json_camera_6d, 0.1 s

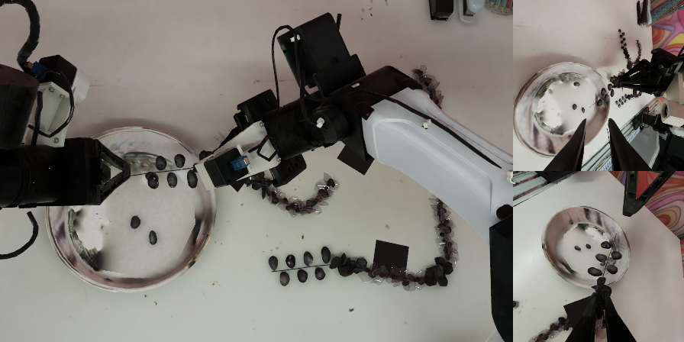R -45 -15 808, -78 30 55, -42 -90 -11, 10. L -160 0 741, 52 -3 85, 85 -4 -52, 27. Camera 853, 7 -35 -94
{"right": {"position": [-0.045, -0.015, 0.808], "rotation": [-0.463, 0.323, -0.825, -0.424, -0.898, -0.114], "gripper": 0.010}, "left": {"position": [-0.160, 0.000, 0.741], "rotation": [-0.050, -0.999, -0.005, 0.850, -0.040, -0.525], "gripper": 0.027}}

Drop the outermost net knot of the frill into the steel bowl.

{"right": {"position": [-0.045, -0.015, 0.808], "rotation": [-0.463, 0.323, -0.825, -0.424, -0.898, -0.114], "gripper": 0.000}, "left": {"position": [-0.147, 0.021, 0.747], "rotation": [-0.266, -0.963, -0.032, 0.823, -0.210, -0.527], "gripper": 0.028}}
